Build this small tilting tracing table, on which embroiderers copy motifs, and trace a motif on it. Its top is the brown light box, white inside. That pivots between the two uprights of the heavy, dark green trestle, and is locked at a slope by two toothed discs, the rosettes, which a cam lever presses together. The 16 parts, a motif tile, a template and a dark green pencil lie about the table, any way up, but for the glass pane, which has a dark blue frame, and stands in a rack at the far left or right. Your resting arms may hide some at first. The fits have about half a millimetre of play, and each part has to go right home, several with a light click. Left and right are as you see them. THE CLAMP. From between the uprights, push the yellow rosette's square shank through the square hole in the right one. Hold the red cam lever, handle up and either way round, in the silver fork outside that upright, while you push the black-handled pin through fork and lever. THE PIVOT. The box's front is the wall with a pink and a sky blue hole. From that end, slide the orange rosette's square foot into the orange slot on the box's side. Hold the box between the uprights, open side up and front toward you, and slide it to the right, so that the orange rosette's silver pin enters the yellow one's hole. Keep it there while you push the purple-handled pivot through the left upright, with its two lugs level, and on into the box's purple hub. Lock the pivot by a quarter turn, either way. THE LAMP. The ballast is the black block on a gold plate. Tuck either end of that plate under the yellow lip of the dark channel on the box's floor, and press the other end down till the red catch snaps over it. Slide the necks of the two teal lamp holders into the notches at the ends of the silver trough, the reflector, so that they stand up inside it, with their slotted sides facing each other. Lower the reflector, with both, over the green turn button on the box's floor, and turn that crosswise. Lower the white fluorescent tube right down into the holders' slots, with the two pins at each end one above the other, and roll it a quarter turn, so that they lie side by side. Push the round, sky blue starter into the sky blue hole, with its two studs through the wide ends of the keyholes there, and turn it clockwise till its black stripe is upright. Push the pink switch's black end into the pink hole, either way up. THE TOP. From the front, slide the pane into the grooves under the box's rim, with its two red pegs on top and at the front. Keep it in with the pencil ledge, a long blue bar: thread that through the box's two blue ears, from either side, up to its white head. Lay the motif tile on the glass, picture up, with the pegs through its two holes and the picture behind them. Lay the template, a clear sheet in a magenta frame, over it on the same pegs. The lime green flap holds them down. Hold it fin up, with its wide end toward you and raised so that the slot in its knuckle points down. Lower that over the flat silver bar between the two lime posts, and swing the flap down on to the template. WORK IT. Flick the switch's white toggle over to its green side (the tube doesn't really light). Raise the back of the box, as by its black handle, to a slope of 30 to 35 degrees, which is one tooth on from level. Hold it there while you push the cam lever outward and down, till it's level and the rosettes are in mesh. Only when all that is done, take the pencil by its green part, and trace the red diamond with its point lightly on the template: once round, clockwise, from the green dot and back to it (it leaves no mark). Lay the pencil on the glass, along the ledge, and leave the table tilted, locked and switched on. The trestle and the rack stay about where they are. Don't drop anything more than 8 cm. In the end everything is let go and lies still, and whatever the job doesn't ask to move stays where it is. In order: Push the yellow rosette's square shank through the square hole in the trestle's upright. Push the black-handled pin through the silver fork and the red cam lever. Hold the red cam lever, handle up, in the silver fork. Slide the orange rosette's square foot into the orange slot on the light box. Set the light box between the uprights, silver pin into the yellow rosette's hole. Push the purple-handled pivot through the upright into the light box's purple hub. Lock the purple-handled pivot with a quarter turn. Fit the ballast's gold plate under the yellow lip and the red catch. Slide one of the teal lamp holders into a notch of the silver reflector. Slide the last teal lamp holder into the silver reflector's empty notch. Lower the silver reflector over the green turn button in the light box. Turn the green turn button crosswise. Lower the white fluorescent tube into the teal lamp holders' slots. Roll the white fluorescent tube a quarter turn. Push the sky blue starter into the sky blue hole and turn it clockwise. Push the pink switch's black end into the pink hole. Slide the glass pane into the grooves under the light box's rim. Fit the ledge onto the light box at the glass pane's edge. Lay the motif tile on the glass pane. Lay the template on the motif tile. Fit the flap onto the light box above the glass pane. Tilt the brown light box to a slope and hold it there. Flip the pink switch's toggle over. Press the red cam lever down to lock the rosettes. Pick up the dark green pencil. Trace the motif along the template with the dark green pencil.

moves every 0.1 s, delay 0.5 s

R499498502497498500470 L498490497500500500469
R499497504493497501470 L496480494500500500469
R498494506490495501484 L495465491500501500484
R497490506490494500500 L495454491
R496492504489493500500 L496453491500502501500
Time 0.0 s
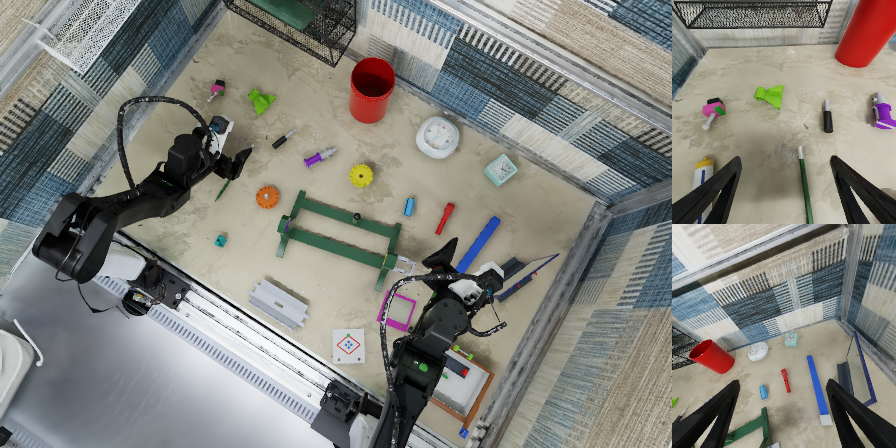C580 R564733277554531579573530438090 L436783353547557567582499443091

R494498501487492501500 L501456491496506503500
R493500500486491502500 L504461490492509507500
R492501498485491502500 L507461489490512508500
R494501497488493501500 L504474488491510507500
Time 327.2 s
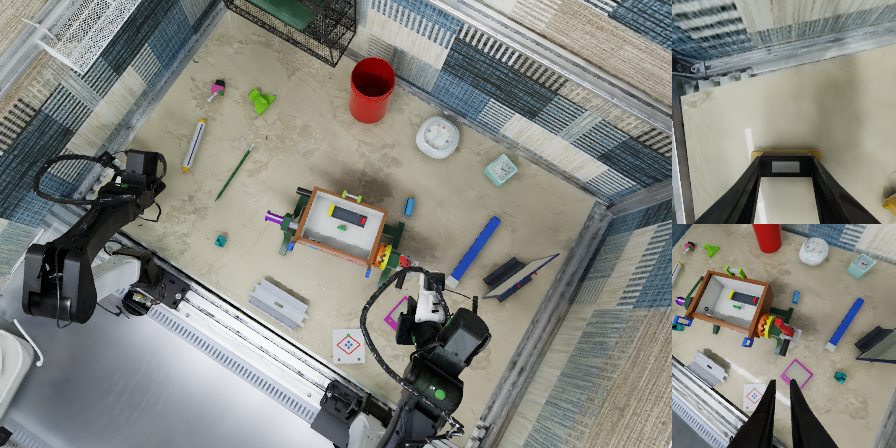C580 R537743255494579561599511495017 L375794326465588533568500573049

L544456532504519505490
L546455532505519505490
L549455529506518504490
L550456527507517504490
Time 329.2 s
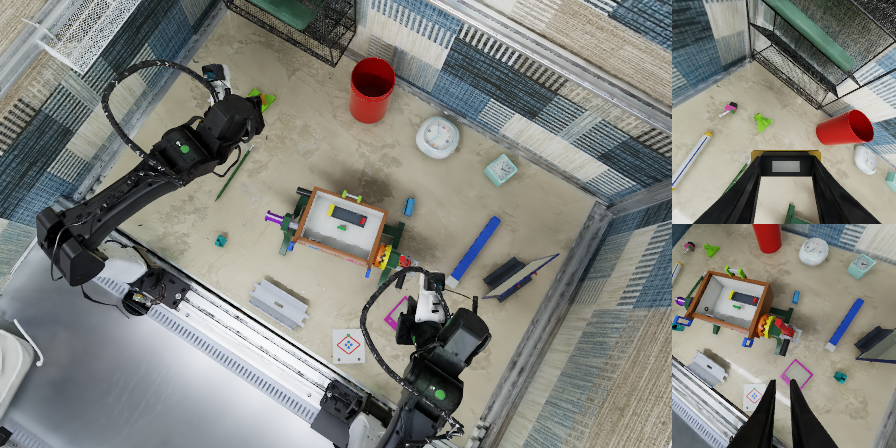C580 R537743255494579561599511495017 L455736356521562576593464504049

L529490483498505498490
L531493480497506500490
L537493476496508501490
L529494480497507500490
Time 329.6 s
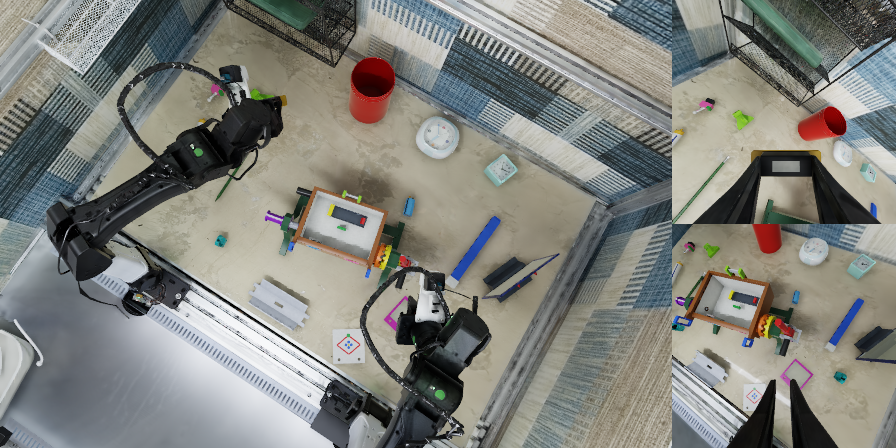C580 R537743255494579561599511495017 L465733354527560575591458500049

L527497476496507501490
L526499473495507503490
L533498470494508503490
L526499474495507503490
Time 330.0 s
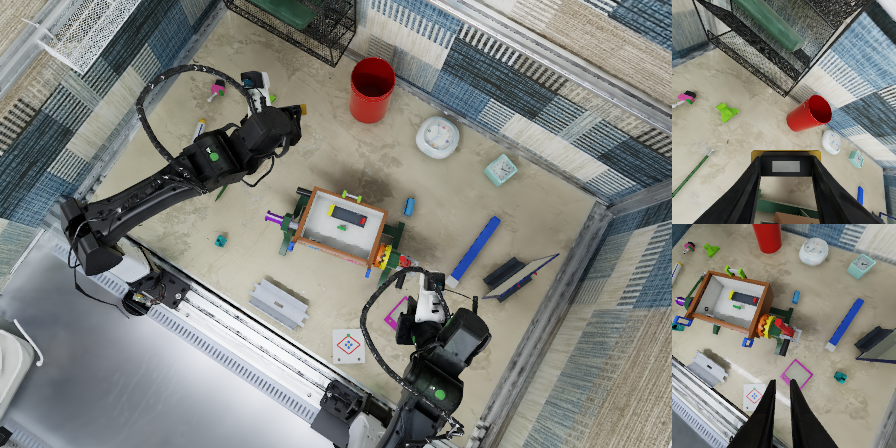C580 R537743255494579561599511495017 L475732349532562571591458495049

L522504472494508504490
L520506469494508505490
L525506465494509505490
L521504471495507504490
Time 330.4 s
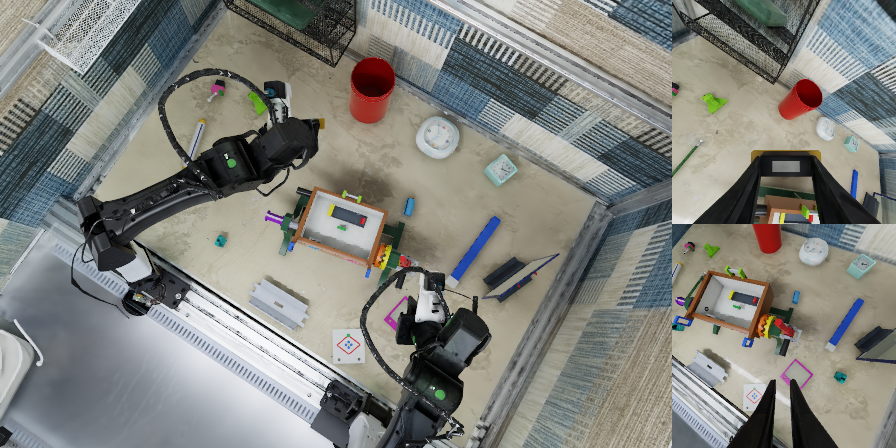C580 R537743255494579561599511495017 L486732341536567565591461490049

L519508468495507505490
L517511468495507505490
L519513464494508506490
L515510472495506504490
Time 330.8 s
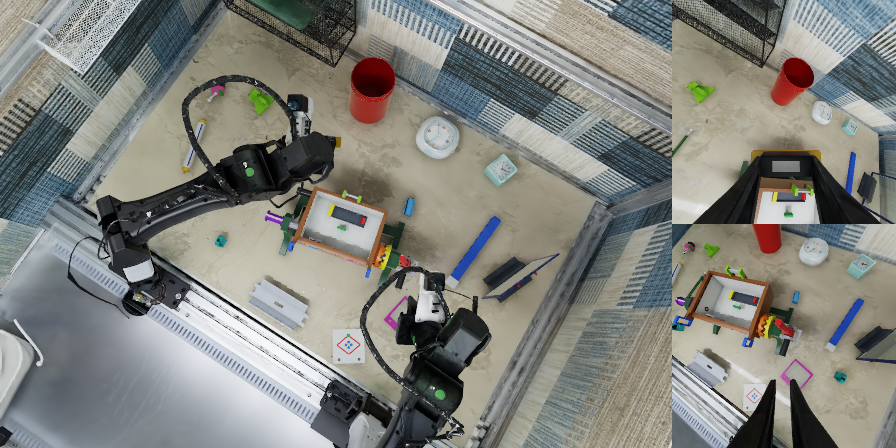C580 R537743255494579561599511495017 L492734334537571559592465485049

L515514470495506504490
L513518470496506505490
L515520467496507505490
L515526468496506504490
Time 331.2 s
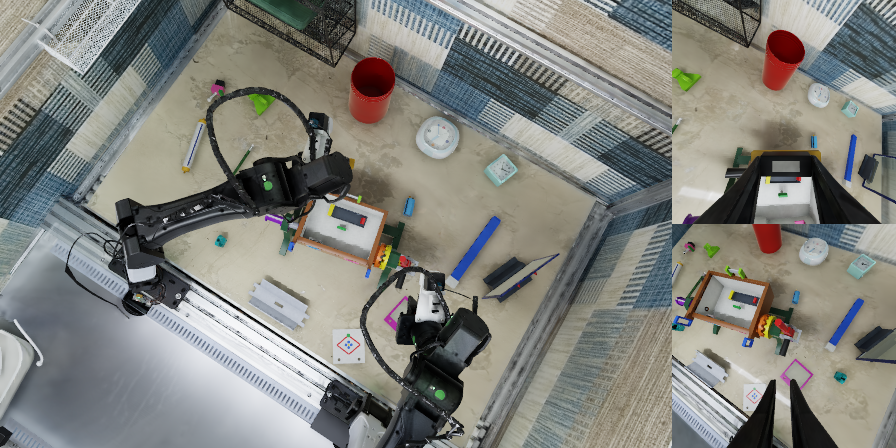C580 R537743255494579561599511495017 L499738324537577553593469479049

L514529469496506504490
L509530477497504502490
L507531484498503501490
L506522490
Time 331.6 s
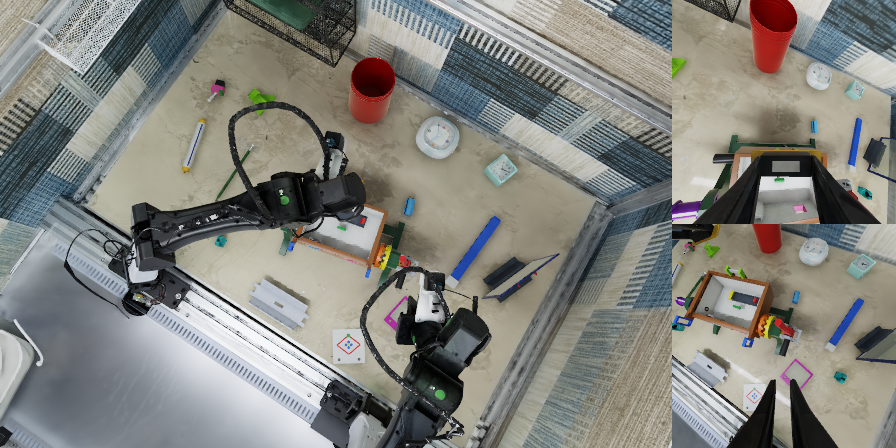C580 R537743255494579561599511495017 L503745315535581547593474474049

L507514493
L508510494500501496490
L506512493499501497490
L506504494500501497490
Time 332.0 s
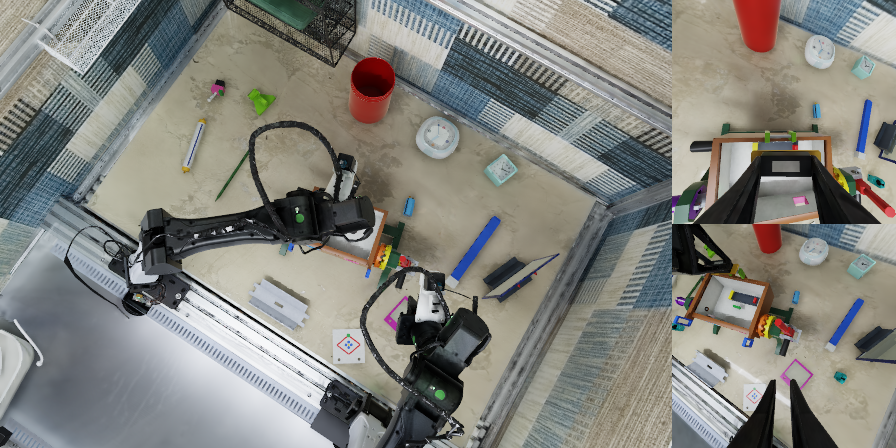C580 R537743255494579561599511495017 L505754307532585542593479470049

L506501495500501496490
L506502495500501496490
L504504495500501497490
L505502496500501497490
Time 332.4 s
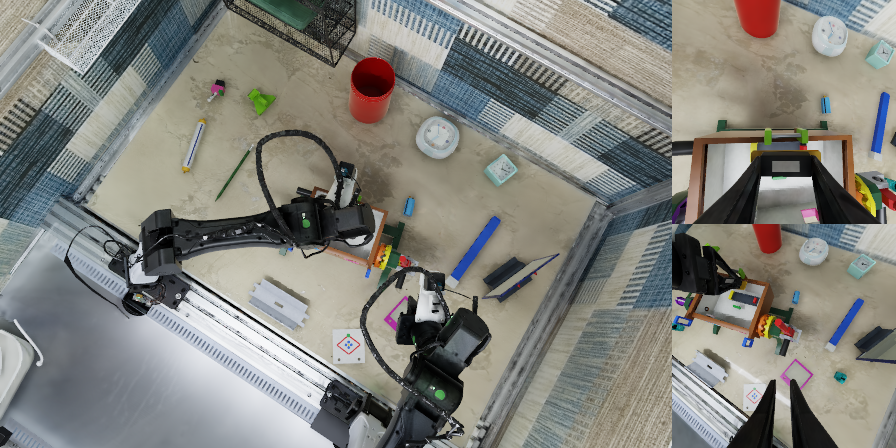C580 R537743255494579561599511495017 L505763306530586541593482469049

L506500496500501496490
L505501496500501496490
L504500496500501497490
L504496496500501497490
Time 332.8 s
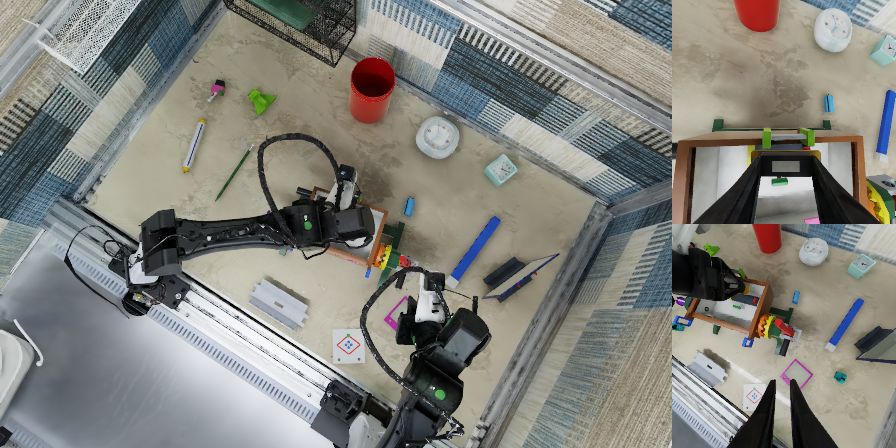C580 R537743255494579561599511495017 L505766305530586540593481469049

L505492496500501496490
L505492496500501496490
L504493496500501497490
L503493496
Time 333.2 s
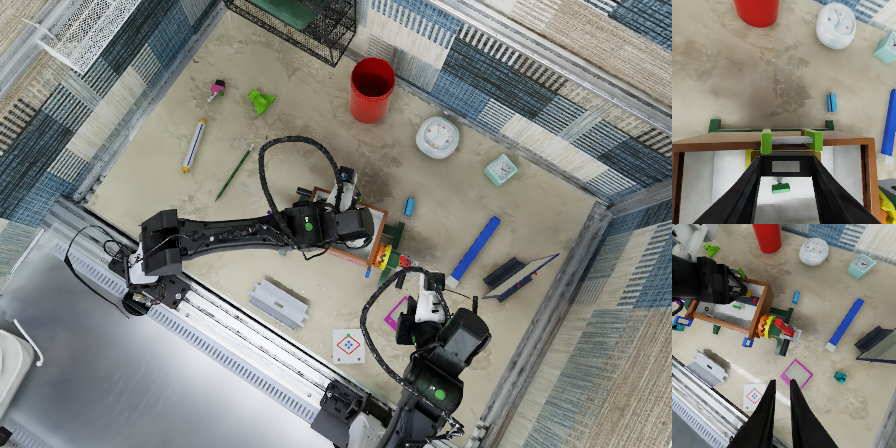C580 R537743255494579561599511495017 L505769305531586540593481469049

L502493497
L501493498
L501493500
L500493500
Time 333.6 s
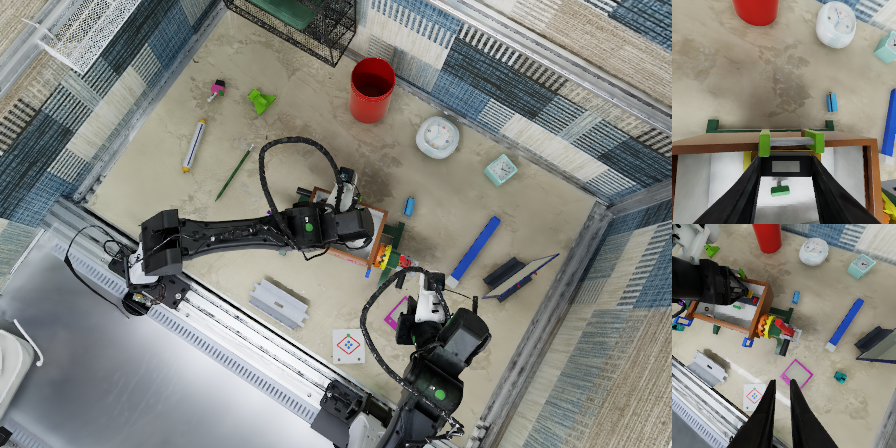C580 R537743255494579561599511495017 L506769305532586540593480469049

L500494500
L500495500
L500497500
hold
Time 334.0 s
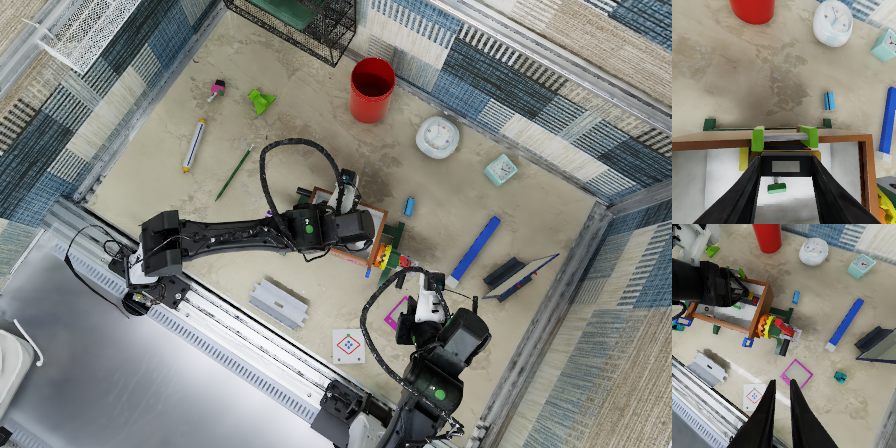C580 R537743255494579561599511495017 L506769304533586540593480468049

hold
hold
hold
hold
